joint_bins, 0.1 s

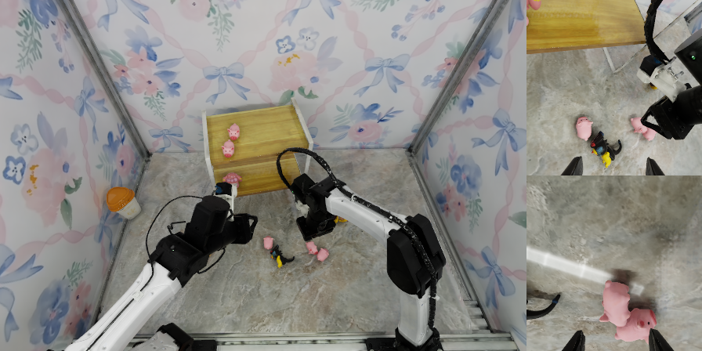R joints 35 115 94 -68 -1 14, 314 -83 79, -1 2 -100, 36 -93 -2, 43. L joints -32 61 57 -32 3 -31, 281 114 248, 63 -49 -60, -24 -86 45, 45. Camera -79 63 907, 61 1 -79, -1 -100 -2

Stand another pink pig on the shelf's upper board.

128 128 128 128 128 128 120 128 128 127 128 128 128 127
